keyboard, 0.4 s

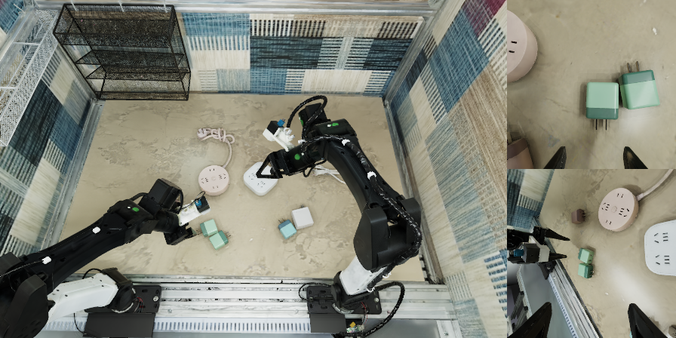R 43 734 393, -74 67 -5, 57 66 49, 67. L -182 869 286, 38 91 18, 41 1 -91, 50. Camera 938, 1 88 48, 100 -1 0

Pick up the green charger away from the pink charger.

R> a8 r3 w1 k1 q2 j1 L> w1
